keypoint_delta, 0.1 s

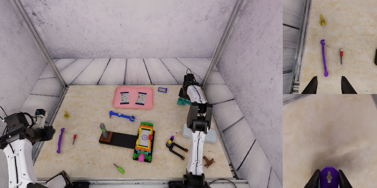R 326 835 711, 18 89 42, 93 -1 -38, 28. L -476 698 360, -5 82 57, 100 0 9, 36. Camera 892, 0 75 66, 100 0 0

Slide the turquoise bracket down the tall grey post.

R456438477517499492466499517 L500500500496500500504500500
